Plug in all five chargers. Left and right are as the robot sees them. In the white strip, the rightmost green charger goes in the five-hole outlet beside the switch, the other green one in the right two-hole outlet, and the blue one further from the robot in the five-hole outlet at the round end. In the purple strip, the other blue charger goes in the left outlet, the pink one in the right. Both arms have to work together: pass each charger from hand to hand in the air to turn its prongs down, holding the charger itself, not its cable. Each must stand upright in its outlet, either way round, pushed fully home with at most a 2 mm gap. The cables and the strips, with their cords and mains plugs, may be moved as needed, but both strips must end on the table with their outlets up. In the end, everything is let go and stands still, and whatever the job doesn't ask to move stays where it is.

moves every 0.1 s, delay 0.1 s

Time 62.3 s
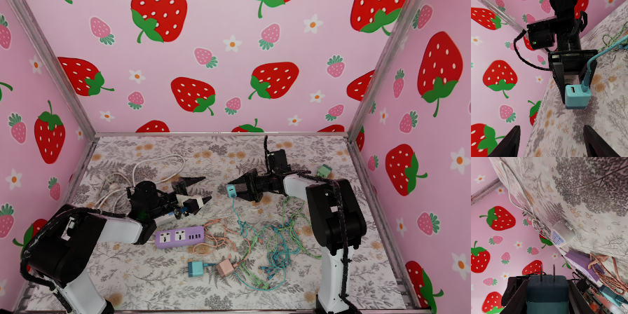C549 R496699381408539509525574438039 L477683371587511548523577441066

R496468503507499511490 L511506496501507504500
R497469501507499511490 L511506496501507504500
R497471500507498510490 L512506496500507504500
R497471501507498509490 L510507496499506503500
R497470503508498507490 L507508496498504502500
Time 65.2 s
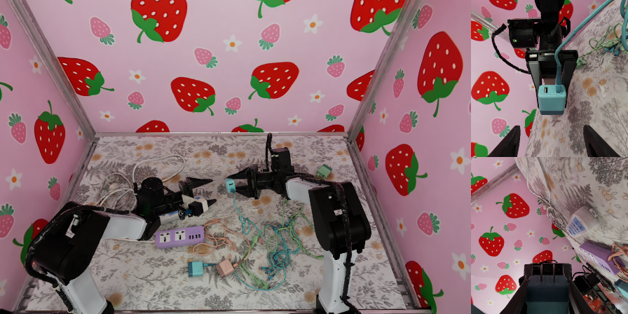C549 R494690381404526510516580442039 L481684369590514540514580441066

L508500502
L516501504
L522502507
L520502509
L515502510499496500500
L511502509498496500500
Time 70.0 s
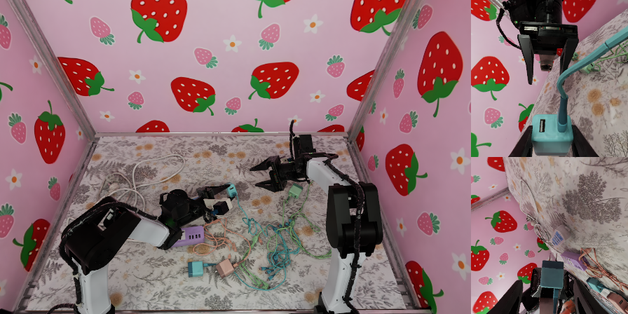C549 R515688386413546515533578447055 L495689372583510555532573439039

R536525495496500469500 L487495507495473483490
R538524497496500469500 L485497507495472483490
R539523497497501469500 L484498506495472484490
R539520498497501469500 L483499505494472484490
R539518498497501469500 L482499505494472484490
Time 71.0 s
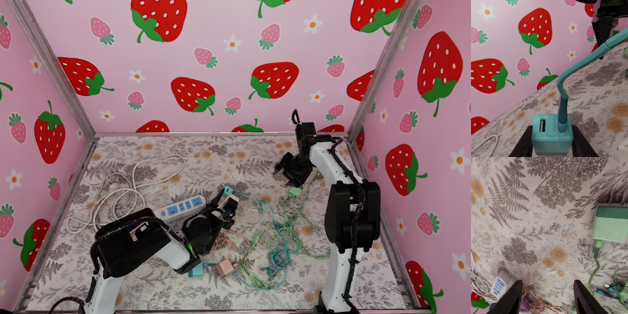C549 R541696391467592521576539447055 L494691371536500593584544468039

R537508498498501468500 L483504503493472485490
R536509499498501470500 L484508502492472486490
R534509500498502472500 L485511501492474488490
R527508498498501478500 L485512501493479492490
R521509498498501484500 L485512501493481494490
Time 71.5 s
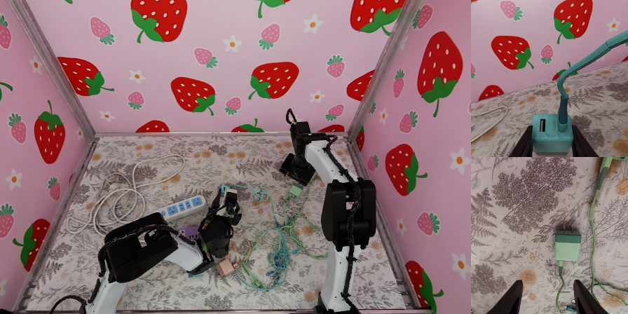C549 R551699392498598522584513447055 L492690372508501600597523492039

R515509499498501489500 L487512500494484496490
R512511499498501491500 L490510499494485496490
R510513499498500493500 L492510498495487497490
R508511498498500494500 L493509499496490499490
R507511497498500495500 L492510498495486497490
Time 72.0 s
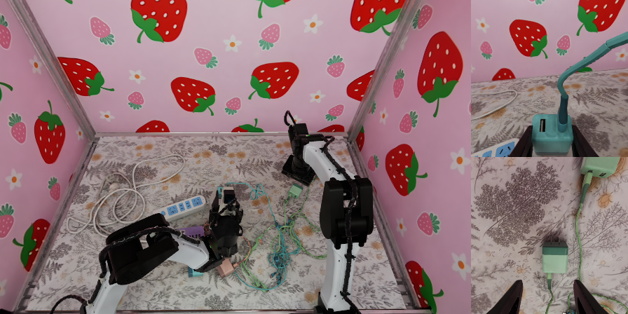C549 R555701394508597522585505447055 L490691372491506599599513508039

R506512496498501496500 L491511498493482494490
R506511494497501496500 L491511497492479492490
R506510494497501496500 L488513495491478492490
R505508494497501496500 L484514493492480496490
R505507494497501497500 L480515492493482500490
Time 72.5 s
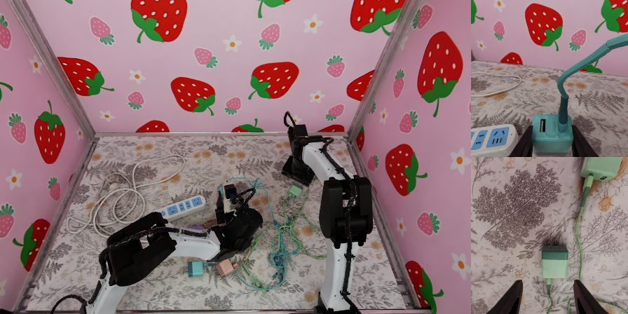C549 R555703394509597523585504447055 L492691373476514596597498525039

R505507493497501497500 L479516491494487504490
R505507493497501497500 L478514490495491508490
R504506494497501497500 L479510490497494510490
R503503496 L485504493499495509490
R502501497 L489500495500496508490
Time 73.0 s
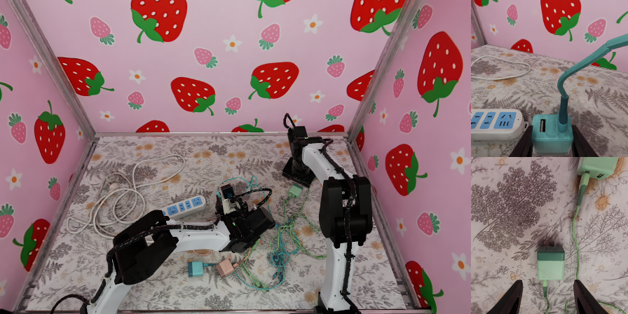C549 R556704393511597521585502447055 L489695372467522592593495535039

R500500497 L491497496500497508490
R500500498 L492497497500498507490
R499500498 L494497498500499506490
L496498499500499504490
L498499500
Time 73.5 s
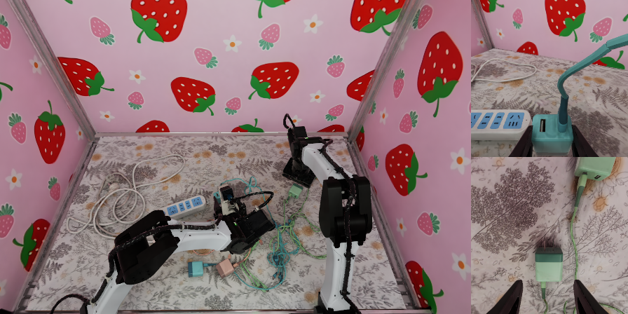C549 R557705393512597521584501447055 L487695371463520591593500538039

hold
hold
hold
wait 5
R500504501 L493502500
R501509502 L485504499
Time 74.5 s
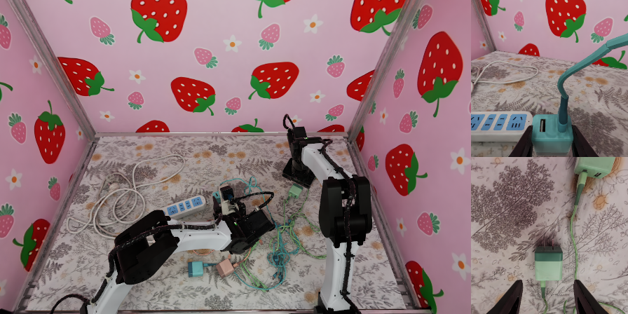C549 R557705393512597520584500446055 L487695371462519591593502538039

R502517504 L471506498501500499490
R503521506 L465502498
R503522509 L465492502503499494490
R503517509503501501500 L479485506504500491490
R503513510503501501500 L485488507504501491490
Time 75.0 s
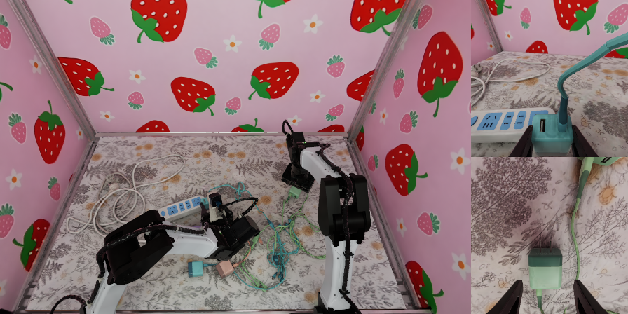C549 R557711392513598518584499446055 L475700369461518590592508539039

R503511510503500501500 L488492507503501492490
R503511511503500501500 L487495507502501494490
R503511509 L489494508501502494490
R503510508 L491493507501502493490
R504509507 L493492506501502493490
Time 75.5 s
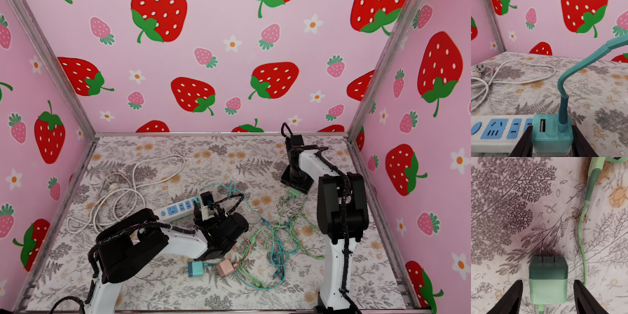C549 R557714393513597519584499446055 L470701370460517590592506540039

R504509507 L494493507501502494490
R504510507 L494495508501502494490
R504510507 L494495508501502494490
R504507506 L496495506501503495490
R503505505 L498495504501503495490
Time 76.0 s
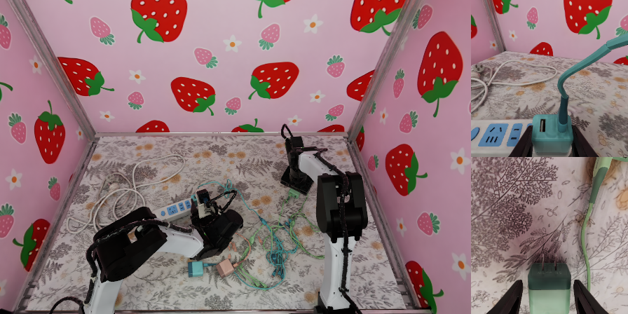C549 R557717394513597519584500446055 L467701373460517590591504540039

R503503505 L500495502500503495490
R503503505 L500495502500502495490
R503503505 L499495502500502495490
R502503504 L499495502500502496490
R501502503 L499495502500502496490
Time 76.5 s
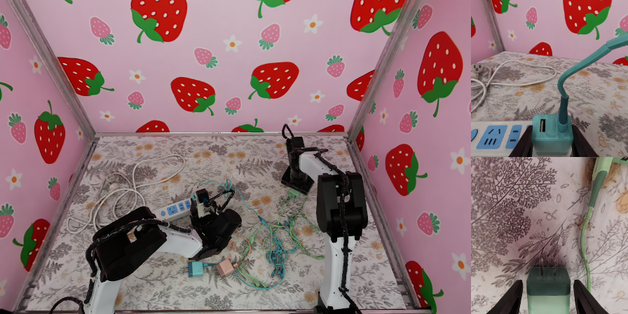C549 R558718395513597520584500446055 L467701373461517590592503539039

R499501502 L500496501501501497490
L501497501
hold
hold
hold
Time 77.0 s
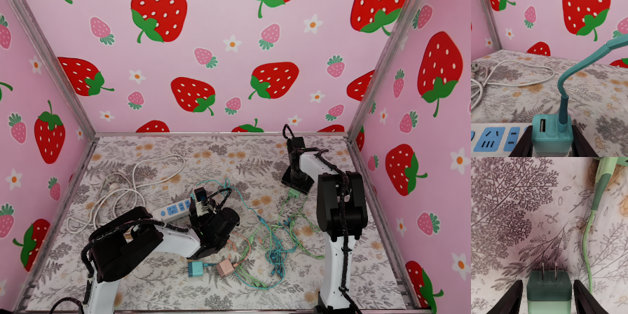C549 R558718395512597521584501446055 L467700373463518591592500538039

hold
R500500500500500500460 L497500501
R500499500500500500460 L495501503
R500500500500500500461 L493501505
R500499500500500500461 L495501505
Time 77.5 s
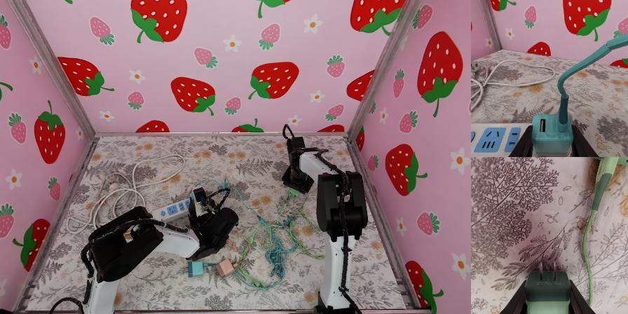C549 R558718395512597521584501446039 L466700374462518591592500538039

R500499500500500500461 L499501503
L501502502
L502504501
L501505501
L501507500
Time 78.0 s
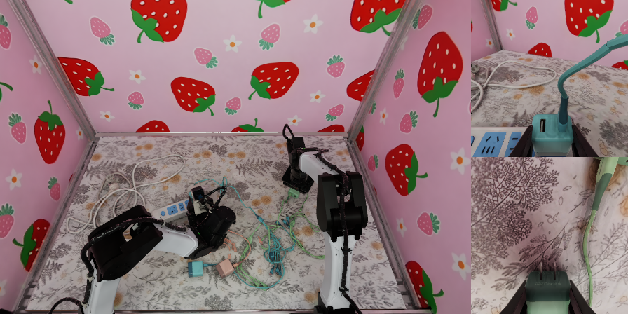C549 R558718395512597521584501446039 L465700375462517591592499538039

L500509500
L500511500
L500512500
L500513500
L500514500498500502490
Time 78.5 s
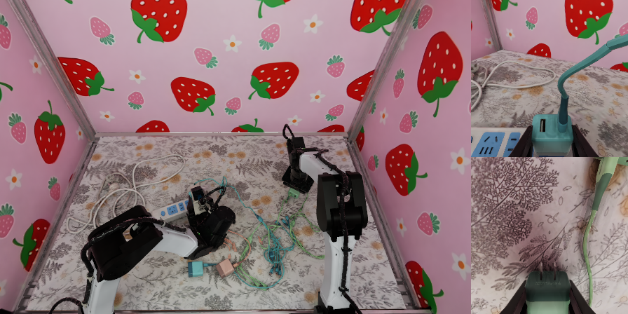C549 R558718395512597521584501446039 L466699375463517591592497538039

L500516500497500503490
L500516500497500503490
L500516500497500503490
L500515500497500503490
L500515500497501503490
L500514500497501503490
L500514500497500503490
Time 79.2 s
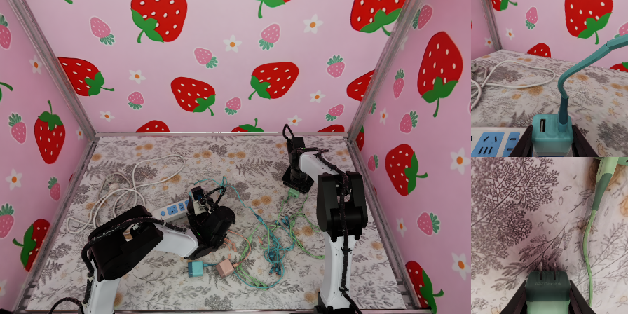C549 R558718395512597521584501446039 L466700375463517591592497538039

L499512499498500502490
L499508500
L500503500
hold
hold
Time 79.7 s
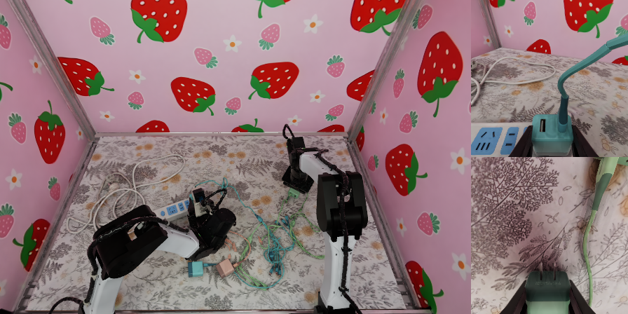C549 R558718395512597521584501446039 L466703375463518591593500538039

hold
L500501500
L500503500
L500504500
L500505500499500501490
L500509499
L500512499497501503490
L499515498496502504490
L499519498494503505490
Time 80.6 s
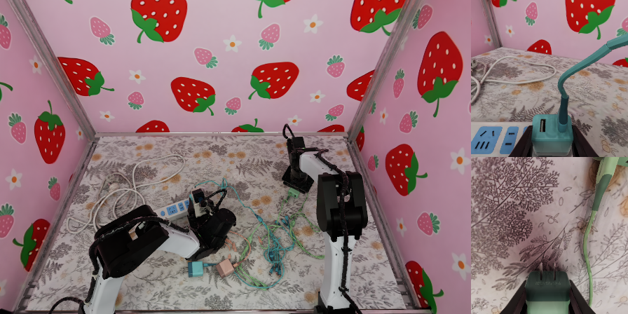C549 R558718395512597521584501446039 L466703375462517591592498539039

L499522497493503506490
L499525496491504508490
L499528496490504509490
L498530495489505510490
L498530495489505509490
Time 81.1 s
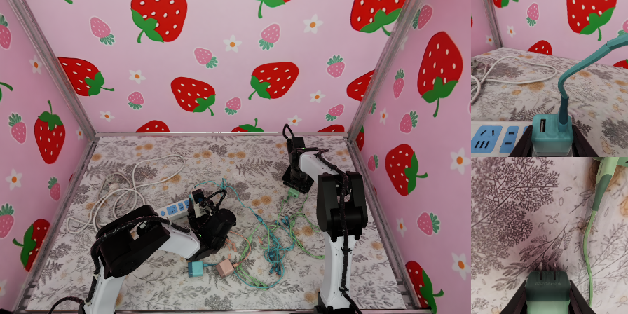C549 R558718395512597521584501446039 L465704375461517591592497540039

L498530495489505509490
L499525496490505508490
L499522496491504507490
L499521496492504507490
L500517497493504506490
L500513498494503505490
L500512498494503505490
L501508498496503503490
L501504499497502502490
L501505499497502502490
L501505499496503503490
L501505499496503503490
L501506499496503503490
L502505499496503503490
L501506499496503503490
L501505499496502503490
L501505499497502503490
L501505499497502503490
L501504500497502502490
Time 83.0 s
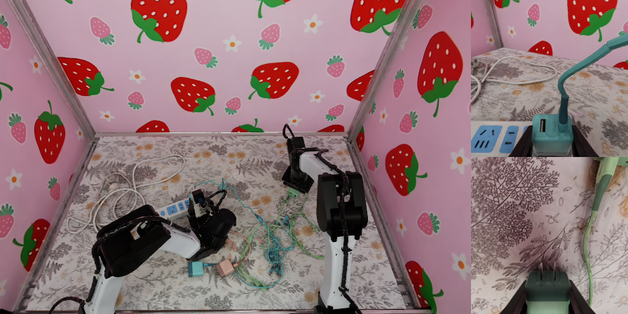C549 R558718395512597521584501446039 L465703375461516591592497540039

L500504500497502502490
L500504501497502502490
L500508500496502503490
L500511500495503504490
L499514499494503504490
L499518499493503505490
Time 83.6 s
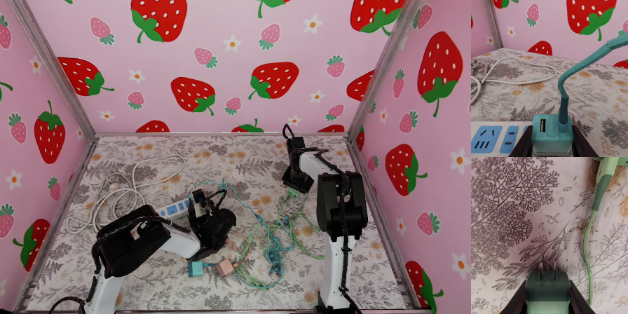C549 R558718395512597521584501446039 L465704375461516591592498540039

L499521498492504506490
L499524497492504506490
L498526497491504507490
L498529496490505508490
L498529496490505507490
L498529496490505507490
L498525497492504506490
L498520498493503505490
L498515498495502504490
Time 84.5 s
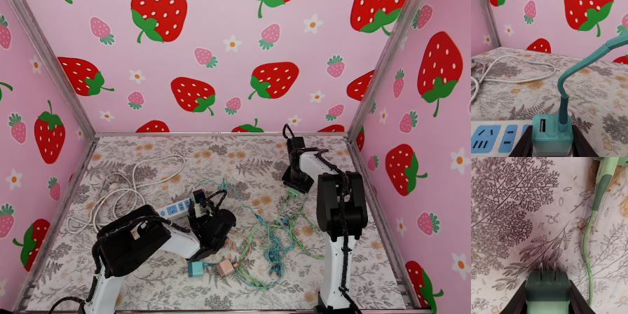C549 R558718395512597521584501446039 L466705375463518591592500538039

L498512499496501503490
L499507499497501502490
L499507499
L499503500499500501490
L500499501500499500490
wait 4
